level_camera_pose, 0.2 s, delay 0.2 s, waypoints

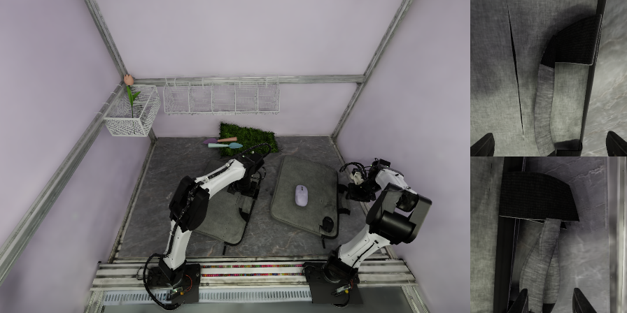R 543 813 419, -2 99 15, 99 4 -16, 34. L 41 791 423, 5 100 3, 95 -4 -31, 88. Camera 875, 0 77 64, 100 0 0
R636703355498599515599504484034 L510698356505600503595496469088

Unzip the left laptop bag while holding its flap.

R617699348497599516598506483034 L491694361500600504598501479088
